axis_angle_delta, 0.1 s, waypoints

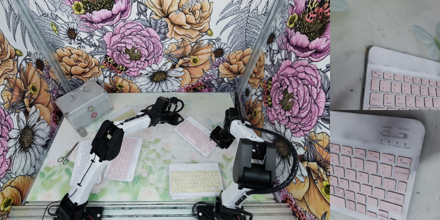R 320 -325 69, 23 21 -95, -64 -70 -31, 39. L 476 -153 63, 32 -73 -60, -64 -64 43, 41. Camera -147 -66 877, 65 0 -76, -1 -100 0

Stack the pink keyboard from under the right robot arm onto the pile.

right position: -0.9 -0.7 -1.0; rotation: 0.51 0.25 -0.83 5.0; gripper: 4.0
left position: 1.1 -0.7 -0.4; rotation: -0.34 -0.26 -0.90 4.1; gripper: 4.0
